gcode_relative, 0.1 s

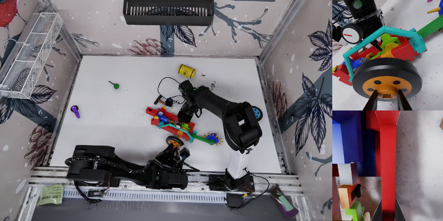R 293 -74 32, -8 31 -95, 89 -41 -21, 12. L 138 -37 71, 89 -25 -39, -44 -71 -54, 25. Camera -100 -22 908, 45 3 -89, 4 -100 -1

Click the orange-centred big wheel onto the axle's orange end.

T1 G91 G1 X0.0 Y0.0 Z0.0 A0.0 B0.0 C0.0 S0.0
T2 G91 G1 X-1.3 Y0.9 Z0.2 A0.1 B-0.1 C-0.1 S0.0
